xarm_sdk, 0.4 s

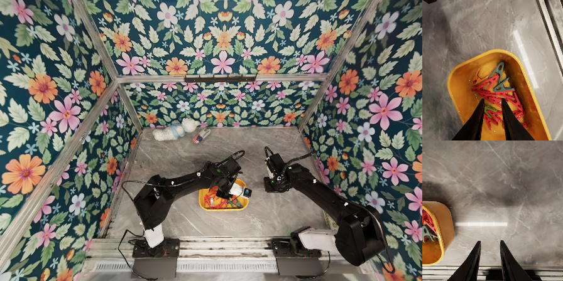R 238 -227 106, 19 0 -98, 0 -100 0, 31. L 212 -34 101, -1 -37 -93, -92 37 -14, 26. Camera -109 54 904, 63 1 -77, 0 -100 -1
right.set_servo_cartesian([237.6, -227.5, 106.4, 179.9, -11.1, 0.1])
right.set_gripper_position(290)
left.set_servo_cartesian([212.1, -33.9, 100.5, -171.3, -19.7, -115.2])
left.set_gripper_position(242)

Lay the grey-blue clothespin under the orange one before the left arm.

right.set_servo_cartesian([237.5, -227.5, 106.4, 179.9, -11.1, 0.1])
right.set_gripper_position(277)
left.set_servo_cartesian([189.3, -80.2, 91.9, -171.4, -21.2, -137.5])
left.set_gripper_position(248)
